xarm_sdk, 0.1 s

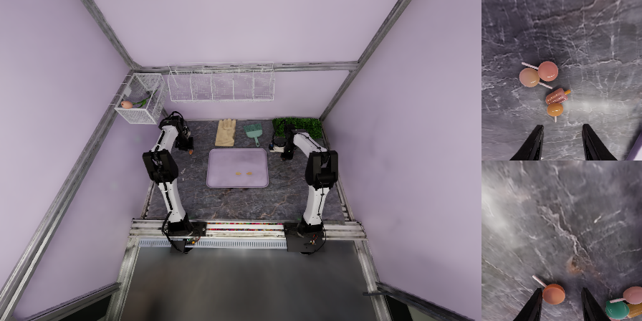R 427 -261 19, 1 0 -100, 95 -30 1, 42. L 470 359 51, 4 -3 -100, 6 -100 3, 38. Camera 0 0 850, 44 3 -90, 1 -100 -3
right.set_servo_cartesian([427.0, -261.4, 18.9, 179.6, 0.0, 72.5])
right.set_gripper_position(389)
left.set_servo_cartesian([469.9, 359.0, 51.4, 178.3, -1.9, 3.7])
left.set_gripper_position(359)

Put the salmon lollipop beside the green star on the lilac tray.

right.set_servo_cartesian([428.5, -260.7, 38.9, 177.7, -0.7, 85.5])
right.set_gripper_position(393)
left.set_servo_cartesian([473.6, 369.8, 38.9, 179.7, -1.6, 7.7])
left.set_gripper_position(361)
